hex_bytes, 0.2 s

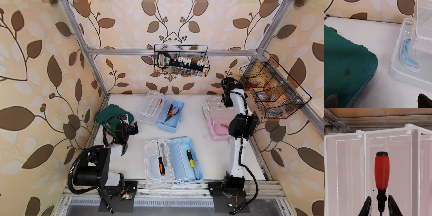R 487 746 650, 38 89 24, 8 23 -97, 17. L -227 786 506, 2 41 91, 100 -9 2, 93. Camera 882, 0 77 64, 100 0 0

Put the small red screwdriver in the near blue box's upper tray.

815800818800800800D0D800800800800800800000
